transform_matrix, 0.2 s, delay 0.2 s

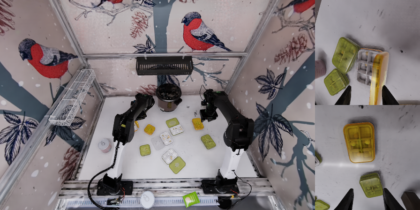R 379 -283 124, -2 -1 -100, 6 -100 0, 42. L 420 225 88, 2 53 -85, 51 -74 -45, 42. Camera -118 50 887, 65 0 -76, -1 -100 -1
right matrix: 0.998 0.055 -0.020 0.379 0.055 -0.998 -0.006 -0.283 -0.020 0.005 -1.000 0.124; gripper: 0.042
left matrix: 0.860 0.510 0.018 0.420 0.425 -0.735 0.528 0.225 0.282 -0.446 -0.849 0.088; gripper: 0.042

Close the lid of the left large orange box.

right matrix: 0.998 0.056 -0.019 0.379 0.056 -0.998 -0.006 -0.283 -0.020 0.005 -1.000 0.124
left matrix: 0.862 0.507 0.008 0.417 0.430 -0.739 0.519 0.225 0.269 -0.444 -0.855 0.088
